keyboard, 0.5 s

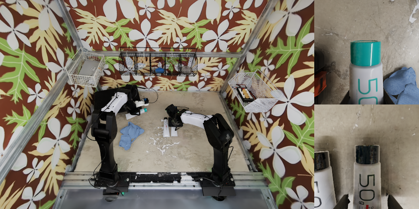R 134 856 497, 0 94 35, 100 0 0, 47. L -134 770 543, 32 94 10, 35 -2 -94, 35. Camera 886, 1 78 63, 100 -1 0

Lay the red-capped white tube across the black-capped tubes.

R> d58 r54 w1 e8 L> d29 r4 s10 e3 x4
